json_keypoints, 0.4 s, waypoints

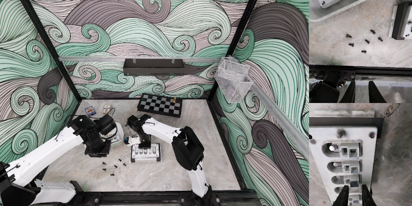R 257 -20 86, 2 -3 -100, 100 2 2, 20. L 156 177 200, 0 1 -100, 4 -100 -1, 20. Camera -123 -65 854, 69 -1 -72, 0 -100 1
{"right": {"points": [254.8, -17.2, 205.8, 236.9, -20.8, 85.4, 277.4, -20.1, 86.2]}, "left": {"points": [155.8, 176.4, 319.8, 156.8, 157.3, 199.7, 155.2, 197.7, 200.0]}}

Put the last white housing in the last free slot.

{"right": {"points": [279.4, -35.7, 237.9, 261.2, -17.2, 119.1, 301.5, -16.6, 119.8]}, "left": {"points": [155.7, 176.5, 319.8, 156.7, 157.6, 199.6, 155.0, 197.6, 200.0]}}
